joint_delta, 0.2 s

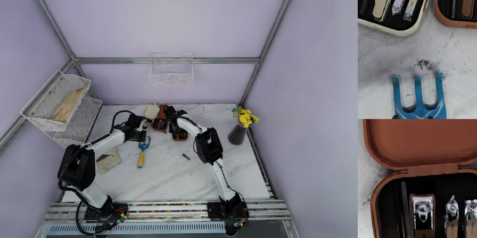R joints 32 135 117 -58 10 33, 452 -56 41, 28 -3 -96, -5 -100 2, 17. L joints -20 99 68 -32 -6 -10, 392 175 83, 46 -7 -89, -15 -99 0, 24. Camera -119 -56 883, 63 -1 -78, -1 -100 0

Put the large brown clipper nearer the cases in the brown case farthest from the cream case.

R502502508499503498483 L500500500500500500499
